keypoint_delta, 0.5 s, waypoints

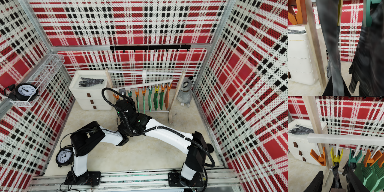R -118 550 464, -27 25 93, 96 -1 28, 41. L -127 687 511, -25 -10 96, 97 3 25, 5. Camera 885, 0 75 67, 100 0 0

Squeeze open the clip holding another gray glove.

R500500500496500498504500501 L500497500494500498503500500
